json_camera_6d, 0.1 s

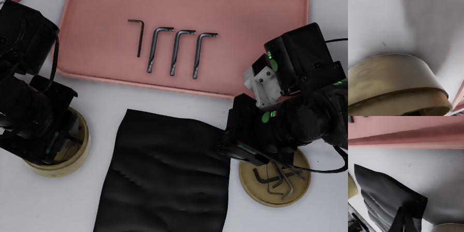R 66 42 742, -60 27 76, 78 41 48, 0. L -146 29 739, 30 31 90, 43 -89 16, 5. Camera 701, 3 -44 -90
{"right": {"position": [0.066, 0.042, 0.742], "rotation": [0.181, -0.875, 0.450, 0.780, 0.406, 0.475], "gripper": 0.000}, "left": {"position": [-0.146, 0.029, 0.739], "rotation": [-0.852, -0.336, 0.403, 0.427, -0.890, 0.160], "gripper": 0.005}}

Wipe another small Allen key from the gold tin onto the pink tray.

{"right": {"position": [0.070, 0.046, 0.745], "rotation": [0.181, -0.872, 0.455, 0.796, 0.402, 0.453], "gripper": 0.000}, "left": {"position": [-0.147, 0.028, 0.737], "rotation": [-0.852, -0.333, 0.405, 0.427, -0.888, 0.168], "gripper": 0.000}}
